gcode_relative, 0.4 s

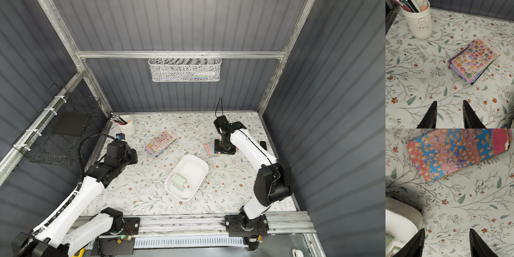R 309 -217 144, 17 -2 -99, -10 -99 1, 56. L 294 253 184, 76 1 -65, 10 -99 10, 29. Camera -126 -47 876, 64 -1 -77, -2 -100 0

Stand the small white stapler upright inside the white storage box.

T1 G91 G1 X3.4 Y-42.5 Z-0.7 A-0.1 B-0.7 C-10.7 S51.7
T2 G91 G1 X0.0 Y0.0 Z0.0 A0.0 B0.0 C0.0 S30.1
